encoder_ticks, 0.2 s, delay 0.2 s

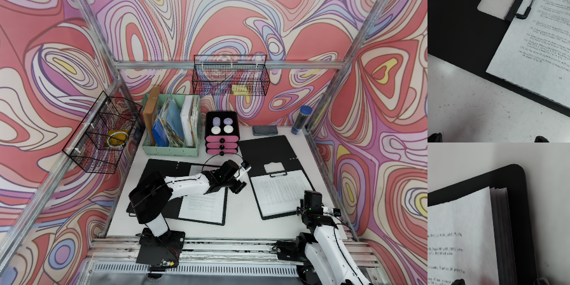R joints -3 40 12 -27 20 80, 190 -370 28, 51 -37 -78, -85 -10 -51, 44. L joints -50 94 53 -2 1 1, 275 -40 96, 44 -58 -69, -79 -61 0, 62. Camera -143 38 891, 63 8 -77, 9 -100 -2
2012,2504,2183,1736,2278,2963,44,1476,3117,2655,2020,2064,2060,62

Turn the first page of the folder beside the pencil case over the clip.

2017,2511,2181,1725,2272,2966,44,1464,3142,2653,2043,2058,2060,62
